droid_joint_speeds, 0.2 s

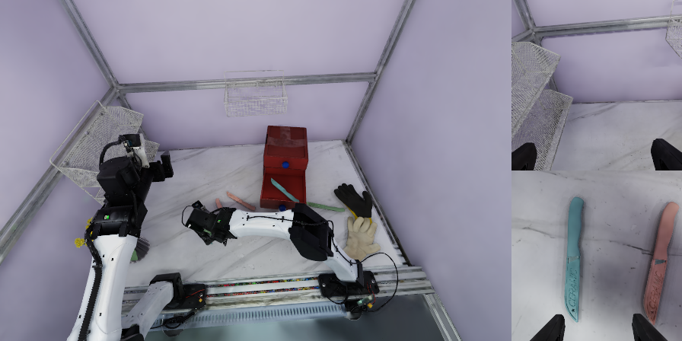R joints 72 127 103 -39 18 29, 217 187 83, 42 32 -85, 61 -79 1, 53. L joints 2 53 65 -24 -3 3, 325 321 394, 97 8 -21, 7 -100 -7, 90. Camera -126 19 847, 63 -3 -78, -7 -100 -2

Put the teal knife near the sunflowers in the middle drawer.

[0.08, 0.33, 0.28, 0.05, 0.01, 0.03, 0.41, 0.00, 0.00, 0.00, 0.00, 0.00, 0.00, 0.00]
